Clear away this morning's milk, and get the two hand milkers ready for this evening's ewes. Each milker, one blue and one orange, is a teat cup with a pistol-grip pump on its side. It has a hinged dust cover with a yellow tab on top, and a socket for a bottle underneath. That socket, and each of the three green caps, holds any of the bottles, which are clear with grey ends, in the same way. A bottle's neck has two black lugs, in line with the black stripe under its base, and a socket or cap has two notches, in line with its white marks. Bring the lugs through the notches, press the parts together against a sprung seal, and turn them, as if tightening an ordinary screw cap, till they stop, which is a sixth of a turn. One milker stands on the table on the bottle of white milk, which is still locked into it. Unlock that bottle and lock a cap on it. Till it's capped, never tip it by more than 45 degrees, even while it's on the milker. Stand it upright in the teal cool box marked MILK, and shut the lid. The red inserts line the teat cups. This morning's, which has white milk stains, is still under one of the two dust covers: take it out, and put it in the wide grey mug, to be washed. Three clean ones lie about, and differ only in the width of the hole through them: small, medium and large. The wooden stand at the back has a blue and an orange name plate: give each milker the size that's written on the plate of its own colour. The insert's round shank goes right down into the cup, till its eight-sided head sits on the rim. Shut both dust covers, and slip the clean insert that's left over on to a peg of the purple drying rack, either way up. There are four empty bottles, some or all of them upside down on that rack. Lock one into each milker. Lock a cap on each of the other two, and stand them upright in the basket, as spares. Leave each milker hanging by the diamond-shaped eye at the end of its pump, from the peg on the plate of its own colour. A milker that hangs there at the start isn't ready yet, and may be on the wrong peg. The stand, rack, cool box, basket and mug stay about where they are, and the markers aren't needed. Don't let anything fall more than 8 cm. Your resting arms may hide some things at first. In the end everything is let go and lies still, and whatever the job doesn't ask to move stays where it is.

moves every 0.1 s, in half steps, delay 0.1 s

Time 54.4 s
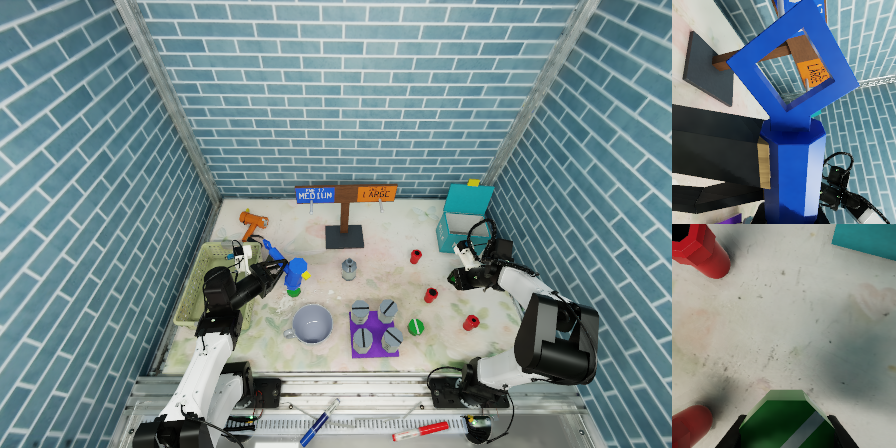C550 R601703366477584549596513523045 L469664357568511573523403493023

R415454511499480504490 L506520489489506500490
R417456510499480501490 L504518490490504499490
R422460510497480500490 L504512493493502499490
R424464511499482499490 L501506496
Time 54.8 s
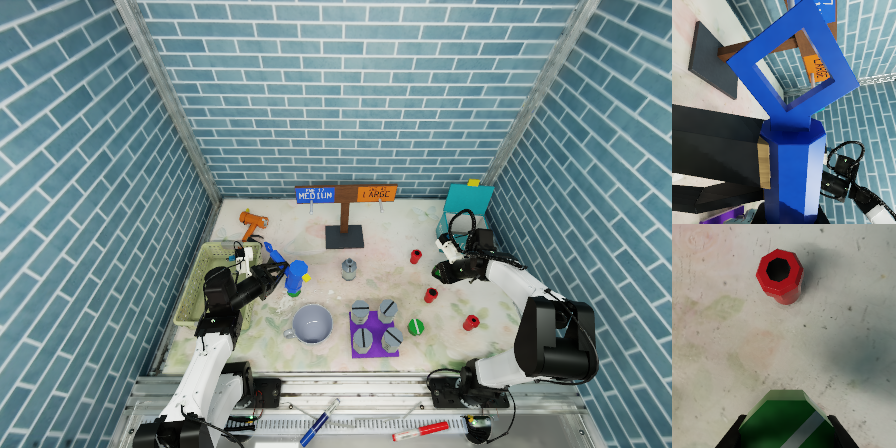C550 R586697368469583545592515536045 L469666356569514571523403497023

R425470513497482497490
R426476511494484494490
R428476513496484493490
R426476514497486492490
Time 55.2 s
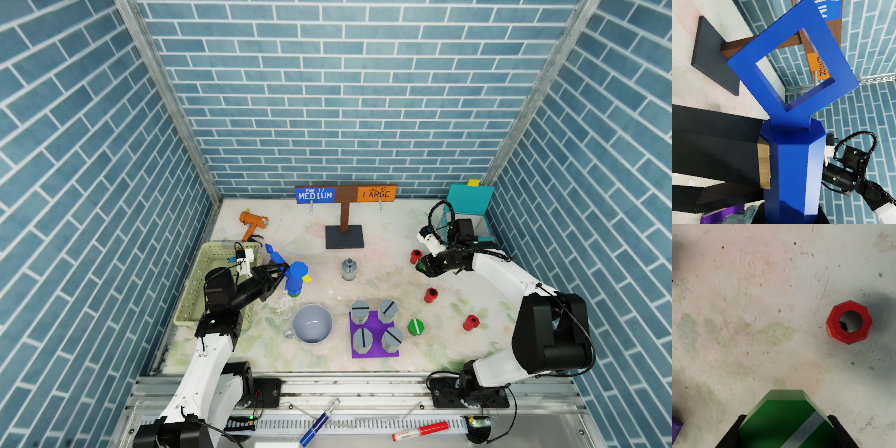C550 R572692371463583541587515548045 L469667355570515570523403498023

R426476514500488492490
R426478514500488492490
R428478516501490490490
R428480516501490490490
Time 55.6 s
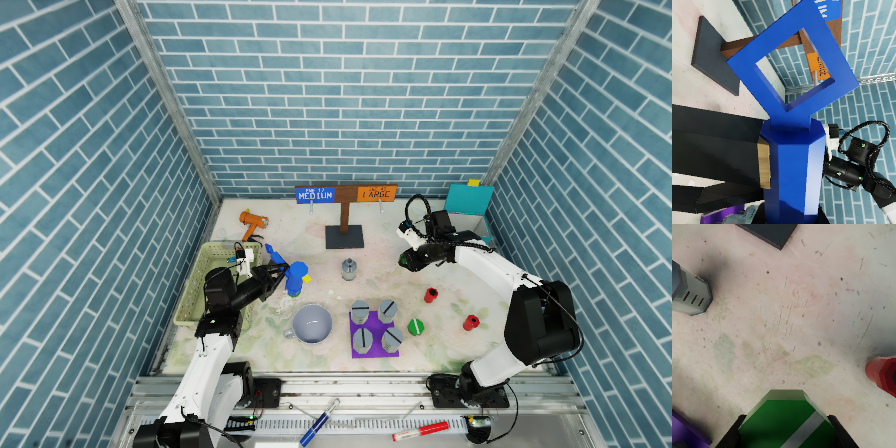C550 R558689374461584538581513557045 L469667355570515570523403498023

R428480516503490492490
R426482514504492490490
R426482511504492490490
R424484511506494492490
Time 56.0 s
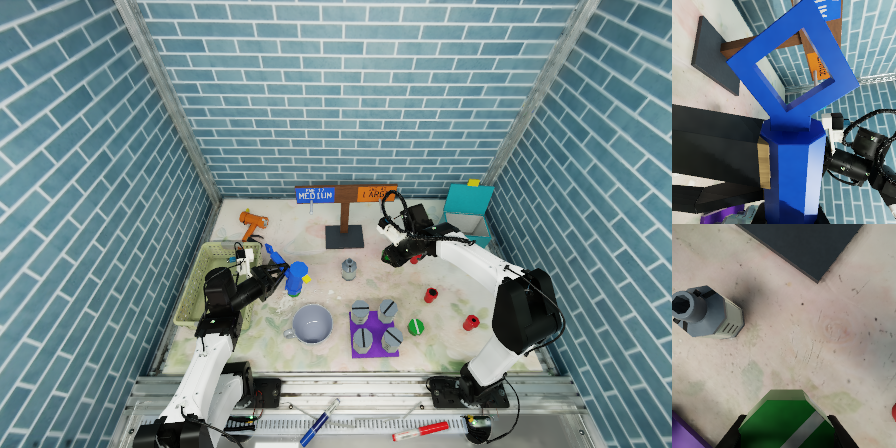C550 R543687376460584536576510564045 L469667355570515570523403498023

R425484510506494492490
R425486510507494493490
R425486510507496493490
R453488507506498494490
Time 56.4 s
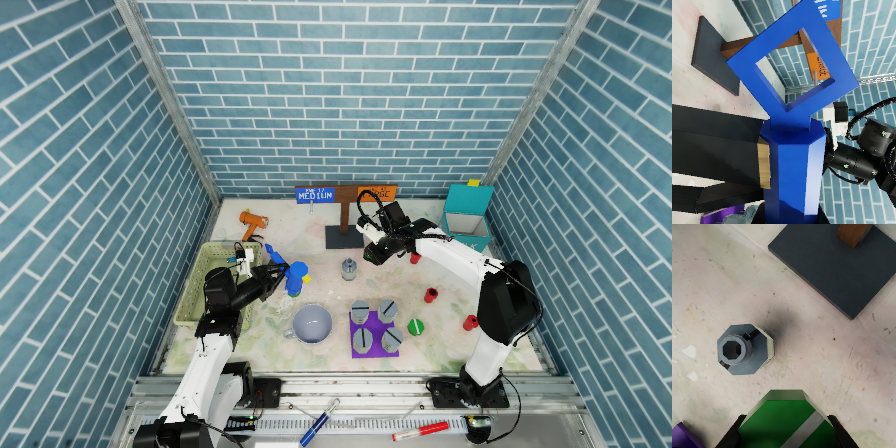C550 R529686377459584535572507569045 L469667355570515570523403498023

R458492506507500496490
R460494506506500497490
R455494508507498499490
R453492510508496500490
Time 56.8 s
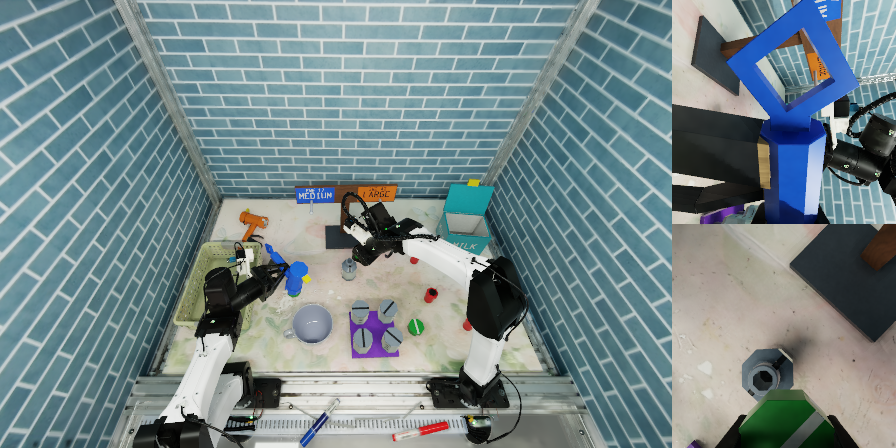C550 R520686377459584535570505571045 L469667355570515570523403498023

R467498507508498500490
R477500511508500500490
R484502513508502500490
R487506513508502500490
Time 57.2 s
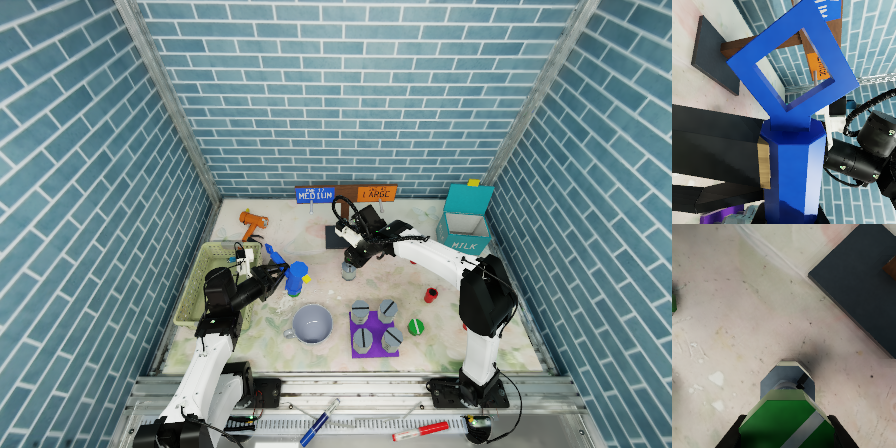C550 R515688376458584534568505573045 L469667355570515570523403498023

R489502511508500500490
R494506508507502499490
R501512504
R504518501501502496490
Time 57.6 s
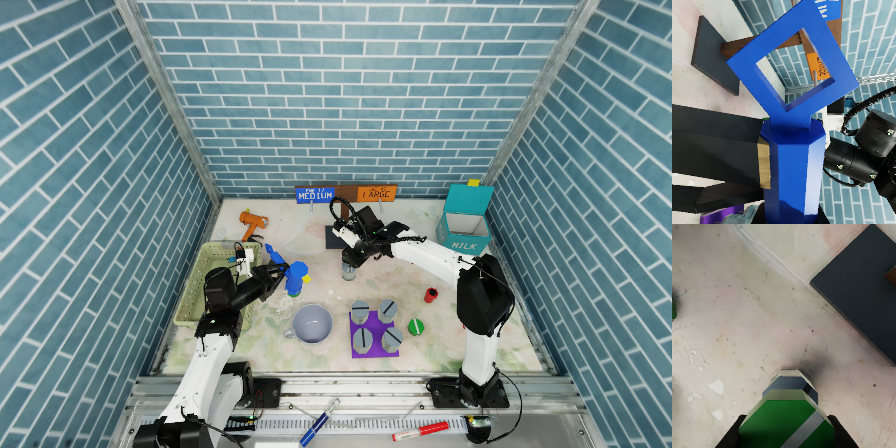C550 R513689377457583535568504574045 L469667355570515570523403498023

R506516500
R504510501
R504506501
R504504501
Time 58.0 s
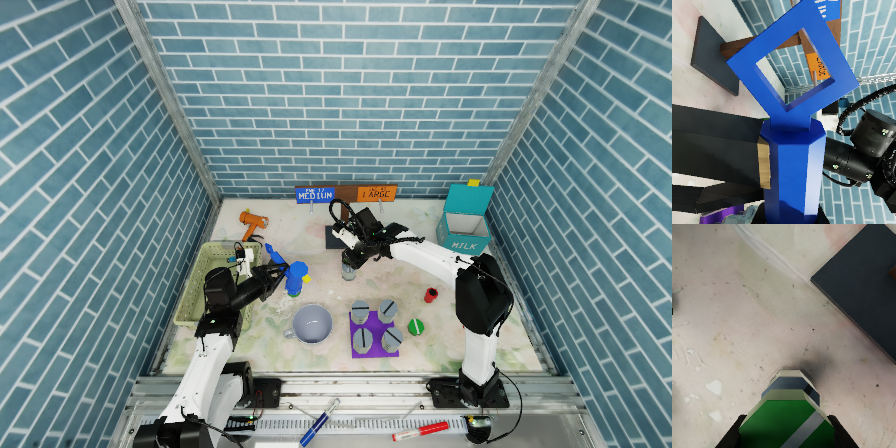C550 R513690377458584535568504573045 L469667355570515570523403498023

R504504501
R504504501
R504502501
R501502501
hold
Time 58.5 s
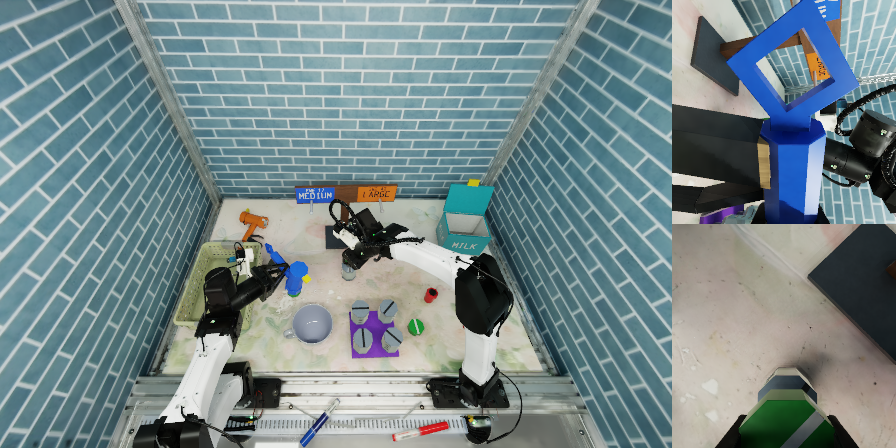C550 R514691377459584536568503573045 L469667355570515570523403498023

hold
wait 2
R500502500
R501506499
R501510499
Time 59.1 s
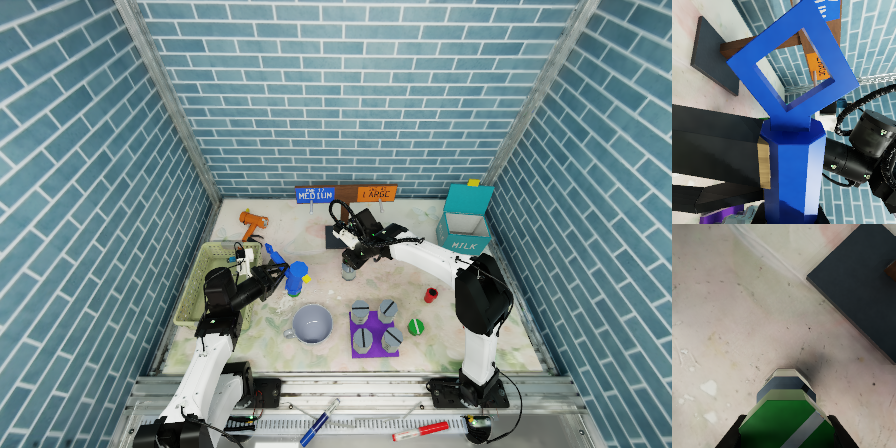C550 R514691377459584536568502573045 L469667355570515570523403498023

R501514499
R500512500501502501490
R499510501
R499504501
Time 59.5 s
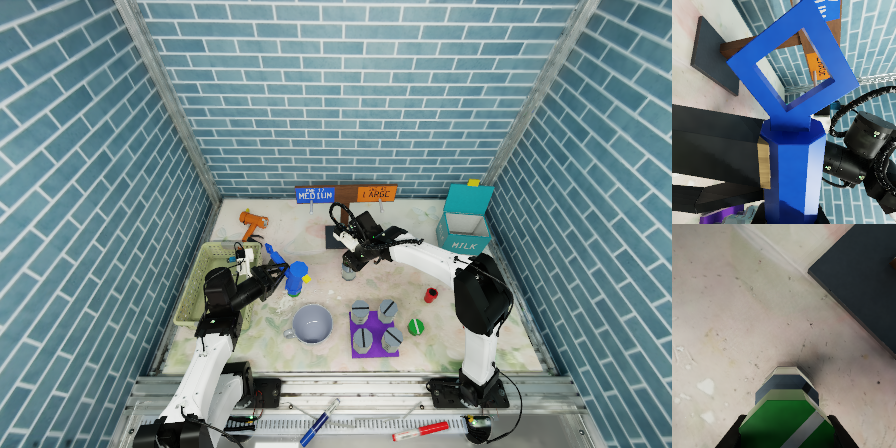C550 R514694377459584536569502573045 L469667355570515570523403498023

R497496503
R497496503
R499496501
R499496501
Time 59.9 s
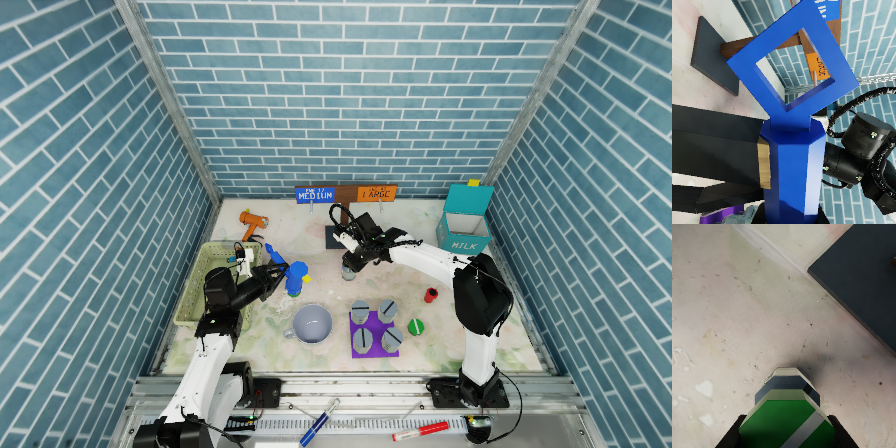C550 R514694377459584536569502573045 L469667355570515570523403498023

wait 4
R499498501
R499500504
R500504503
R499510501
R500516500
R501522499
R503524497
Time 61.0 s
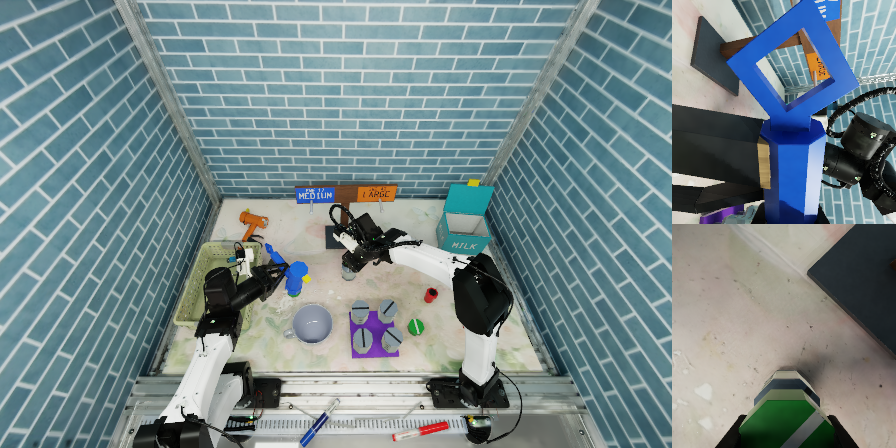C550 R514695377459583537569502572045 L469667355570515570523403498023

R501524499497500497490
R503524497
R504524496
R504520496
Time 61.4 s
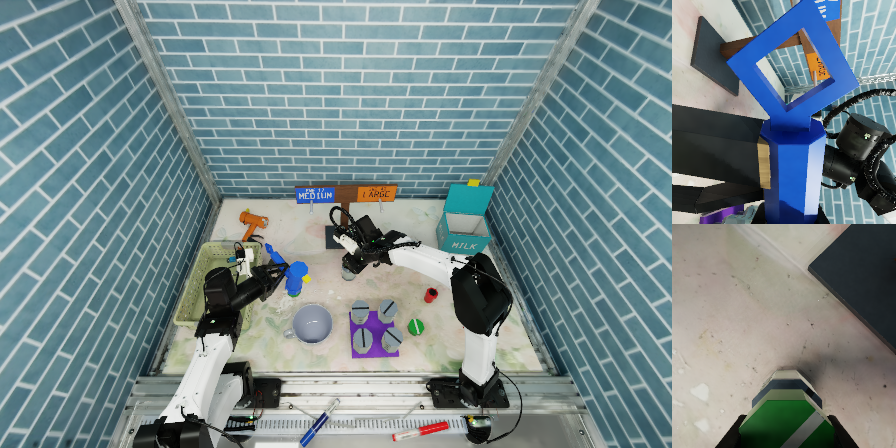C550 R514697377459583537569502572045 L469667355570515570523403498023

R504518496
R504516496
R504516496
R504514496
R504514496
R504514496
R504514496
R504512496
R504512496
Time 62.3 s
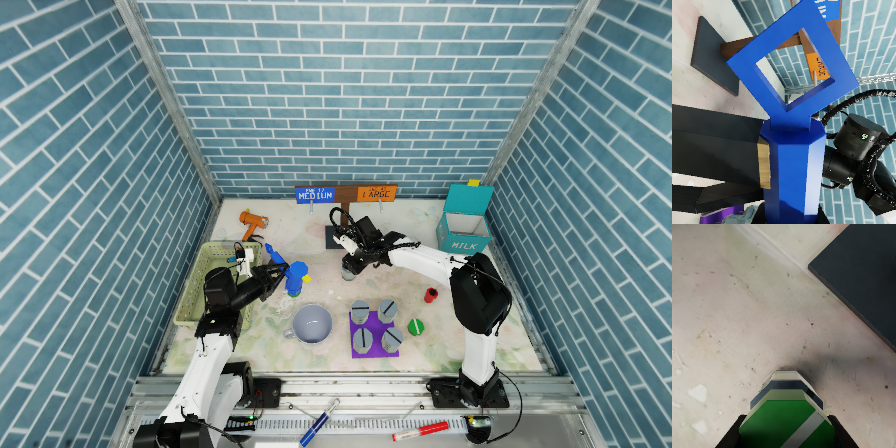C550 R514698377459583537569502572045 L469667355570515570523403498023

R504510496
R504510496
R504508496
R504508496
R504506496
R504506496
R503506497
R503506497
R503506497
R503506497
R507510499497510497490
R511512503496520499490
R514512503496534499490
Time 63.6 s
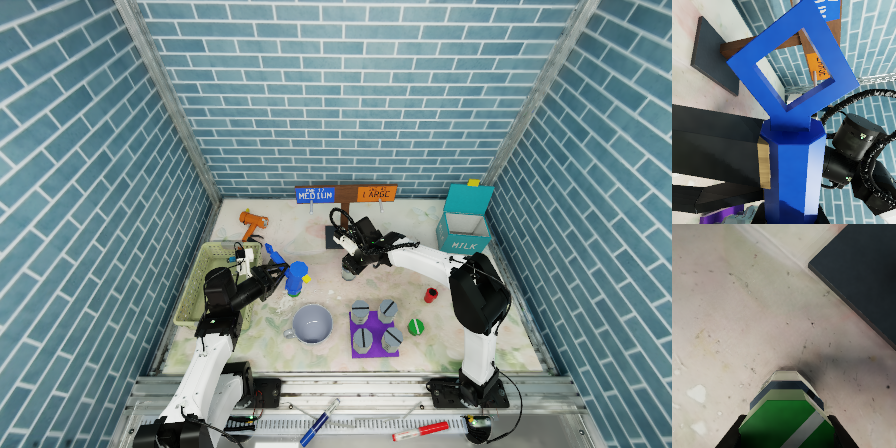C550 R514698377459583537570502571045 L469667355570515570523403498023

R514514503497544497490
R514514500499552496490
R517514497497558497490
R517514497497558497490
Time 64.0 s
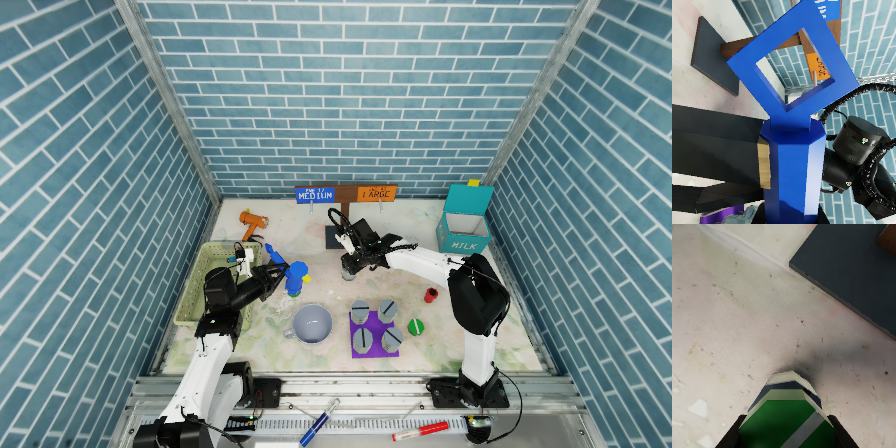C550 R514698378466583543581503558045 L469667355570515570523403498023

R517514494497560497490
R517514494496560496490
R517514494494560497490
R518514493494558497490
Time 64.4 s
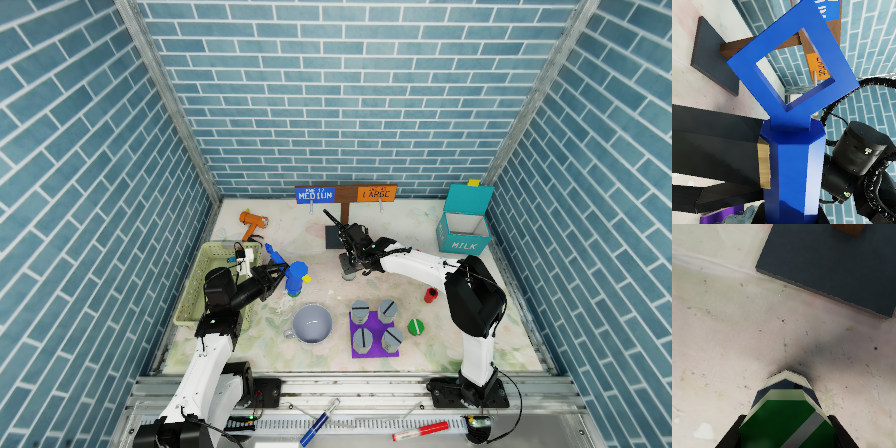C550 R514698378478583551594503535045 L469667355570515570523403498023

R517514492494558497490
R518514490494558497490
R517514489494558497490
R517514489494558497490
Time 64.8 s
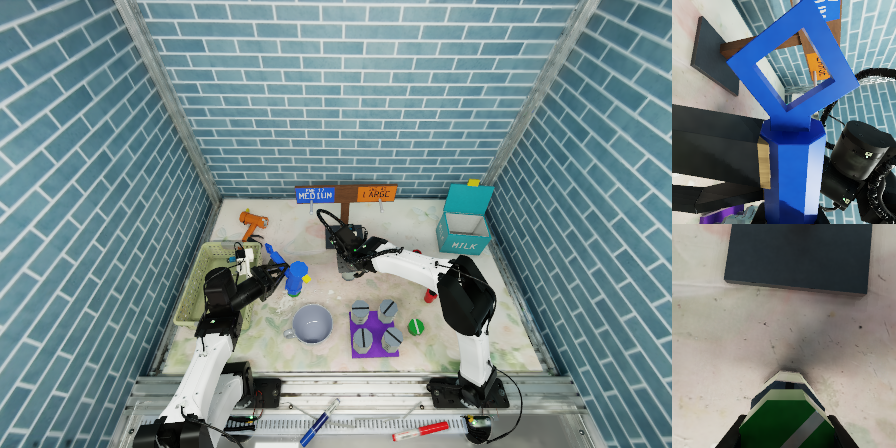C550 R515698379491583555599504510045 L469667355570515570523403498023

R517514486494558497490
R517514486494558497490
R516514484494558497490
R517514483494558497490
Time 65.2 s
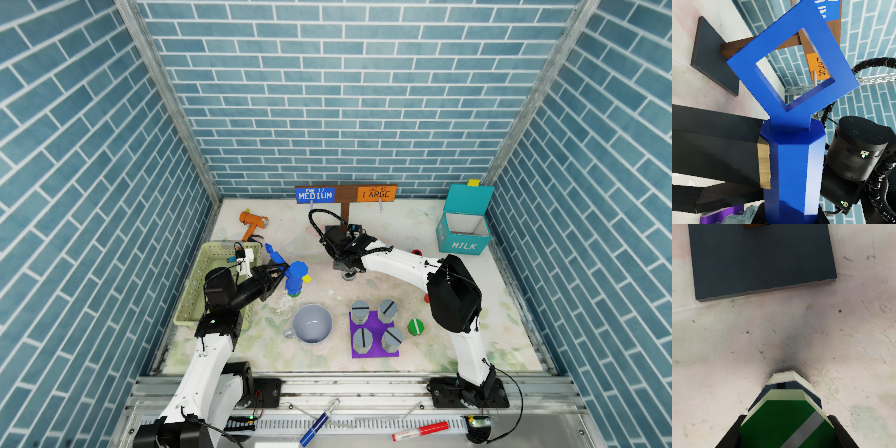C550 R515698379506583555599504484045 L469667355570515570523403498023

R516512482496558499490
R516512482496556499490
R513512482494554497490
R508510486496542499490
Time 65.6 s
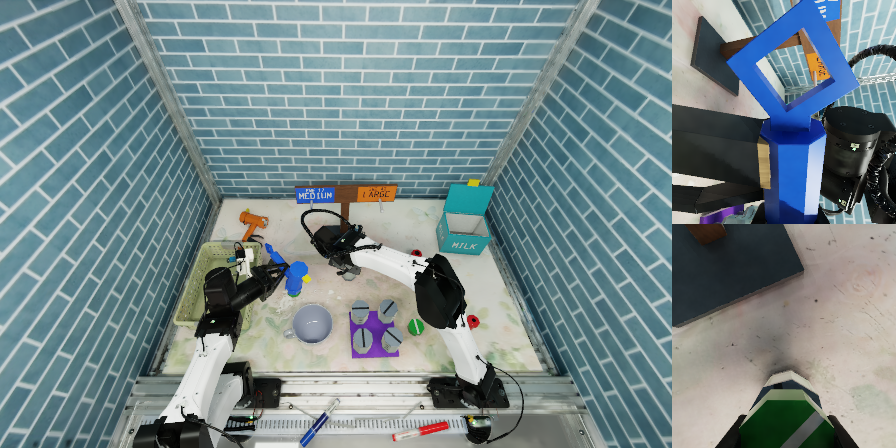C550 R516698380520583552591504459045 L469667355570515570523403498023

R504508490496528499490
R500506494497518500490
R496504499499512501490
R496500499501508501490
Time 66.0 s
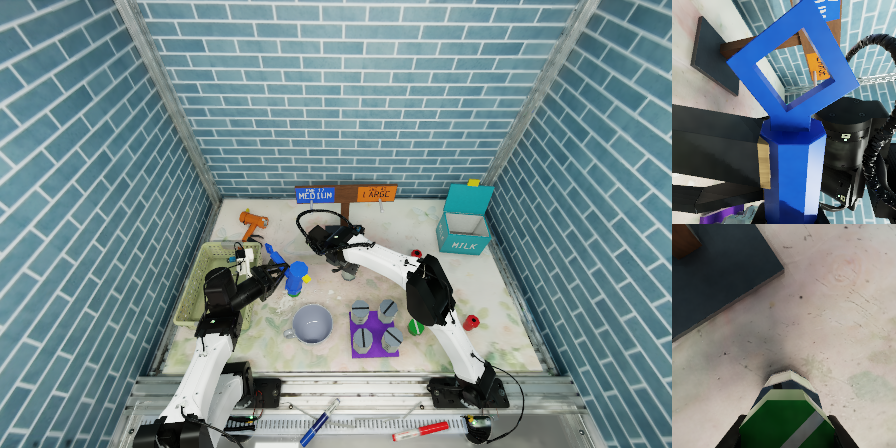C550 R516698380527583549585503447045 L469667355570515570523403498023

R494496500503506503490
R494496500
R494496500
R494498500
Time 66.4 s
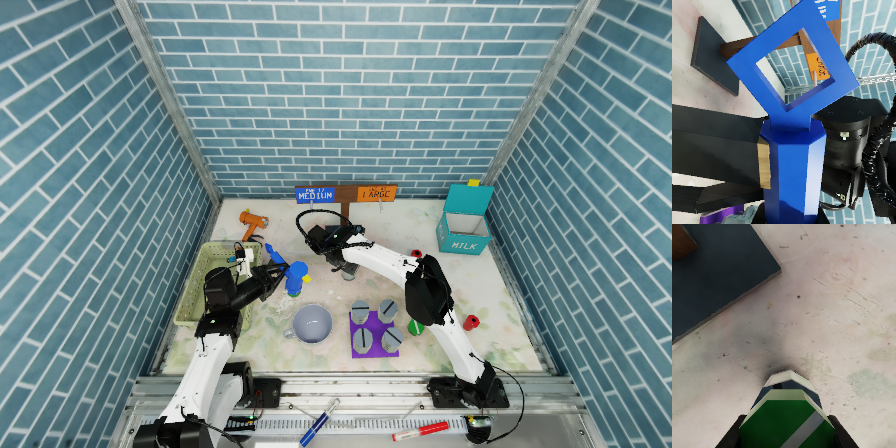C550 R516698380528583548584504446045 L469667355570515570523403498023

R494498500
R494498500
R494496500
R494498500
R494498500
R497488497500502500490
R501480496497500497490
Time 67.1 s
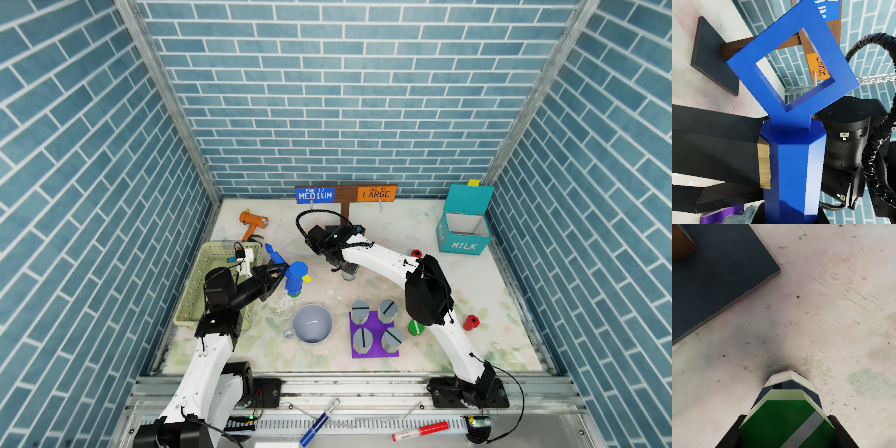C550 R516698380528583548583504445045 L469667355570515570523403498023

R508462497494496497490
R517442500492492497490
R541422510487484499490
R561402521487480501490
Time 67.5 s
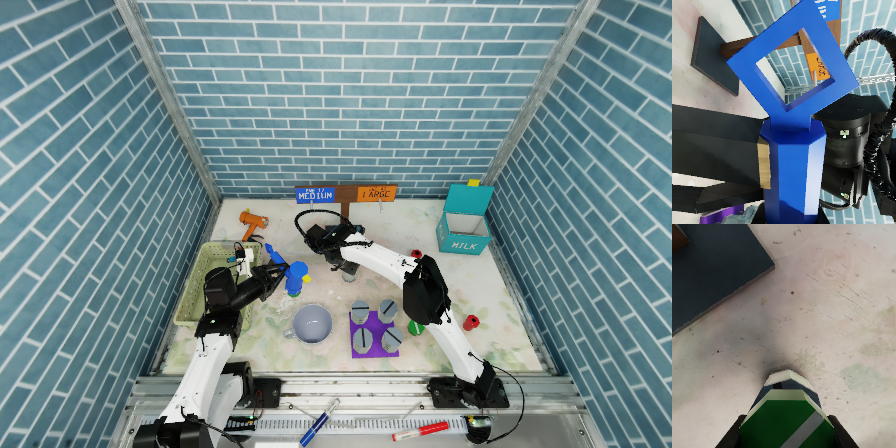C550 R517697378529585544584499446045 L469667355570515570523403498023

R591384537489478506490
R574384534497482508490
R579364531501480513490
R582360528504474513490
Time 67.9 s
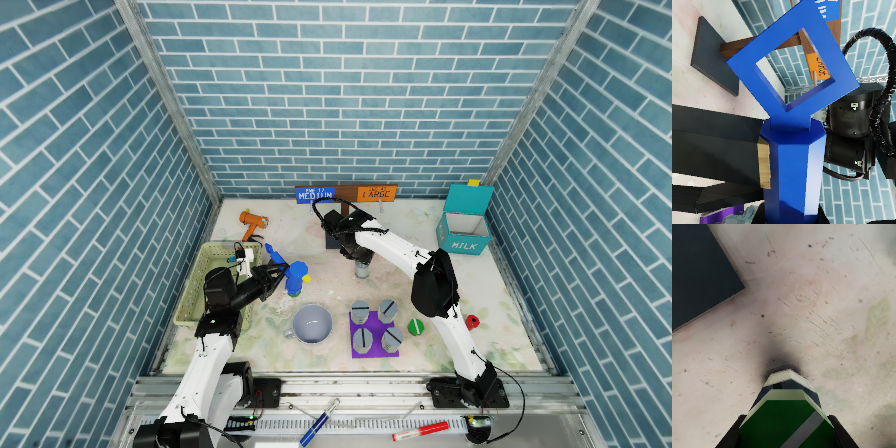C550 R529693383529589535586492450045 L469667355570515570523403498023

R593358528501470516490
R574380523504476513490
R583382527508476511490
R583380530511472514490
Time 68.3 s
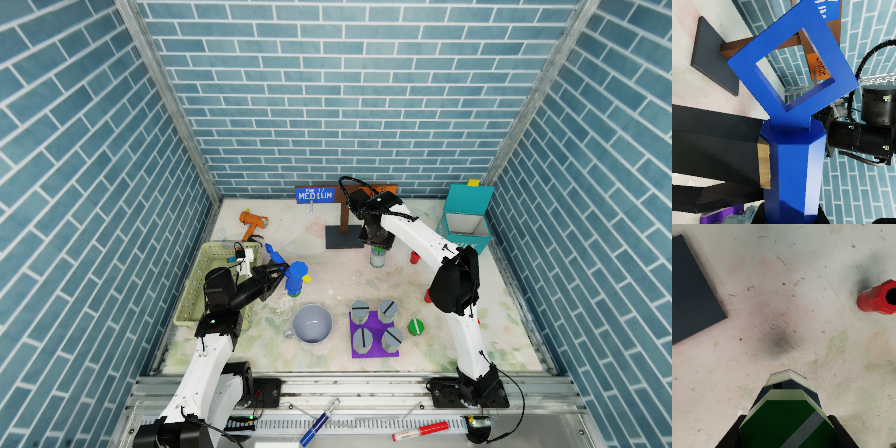C550 R542683387523592532590493457045 L469667355570515570523403498023

R581376533516470516490
R583370535521472516490
R581370535525474514490
R572376535528472514490
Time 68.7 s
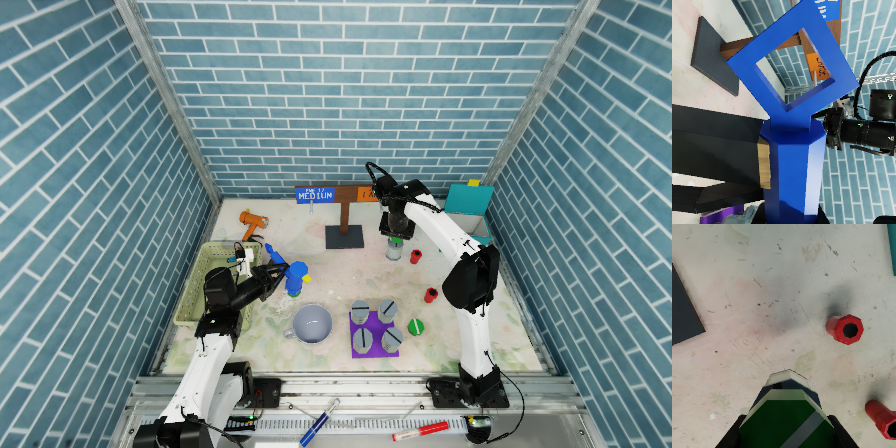C550 R555676391517594530593495465045 L469667355570515570523403498023

R568378537530472513490
R569378541533474513490
R572380547535476510490
R575384547537476508490
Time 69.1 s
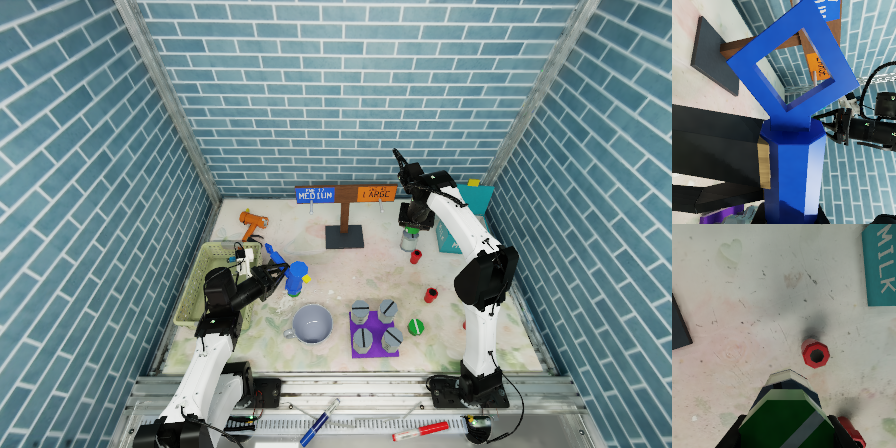C550 R567671396511594532596499472045 L469667355570515570523403498023

R576388545538476507490
R550396535537480506490
R551398540538480504490
R555398544542480503490
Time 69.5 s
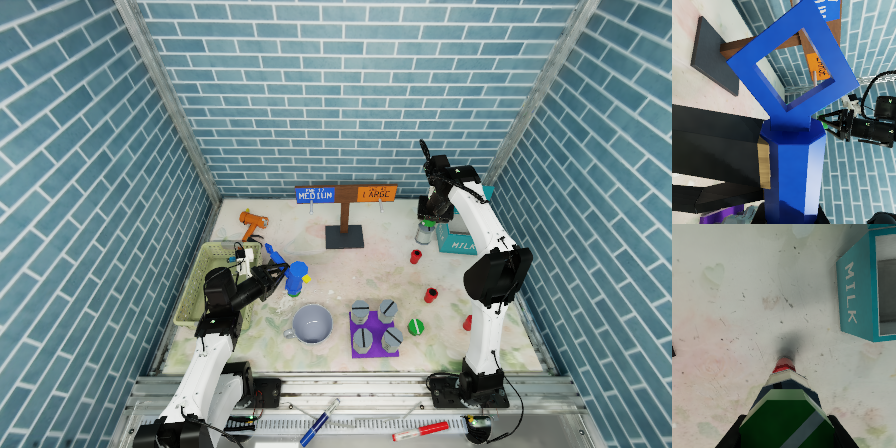C550 R580668400507594535597501477045 L469667355570515570523403498023

R568396551542480503490
R555402544541486501490
R562406545541486499490
R562420548540484497490
